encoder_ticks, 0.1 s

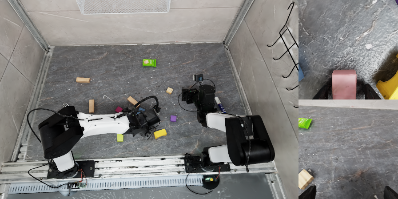R joints 5 80 18 34 -1 0, 364 -277 77, 88 8 -48, 9 -100 1, 89. L joints -66 105 60 -28 -8 -23, 175 -36 17, 24 -22 -95, -67 -75 0, 48. Camera -108 -29 862, 47 -3 -88, -4 -100 1
2100,2962,2258,2435,2038,2046,89,1292,3238,2734,1728,1958,1788,48

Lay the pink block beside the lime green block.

2050,2853,2360,2069,1831,1859,76,1289,3235,2729,1726,1949,1783,20
